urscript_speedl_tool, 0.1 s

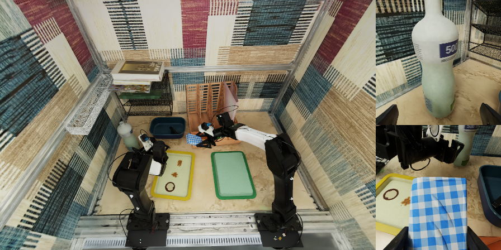R 34 716 521, -93 35 -11, -12 -1 99, 59. L -293 743 525, -78 9 61, 62 5 78, 91. Camera 882, -2 75 67, 100 3 0

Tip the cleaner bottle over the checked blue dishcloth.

speedl(in_tool([0.007, 0.000, 0.025, 0.04, 0.07, -0.01]), a=5) # right
rq_move(203) # right
speedl(in_tool([0.010, -0.003, 0.017, 0.09, 0.05, -0.02]), a=5) # left
rq_move(0) # left
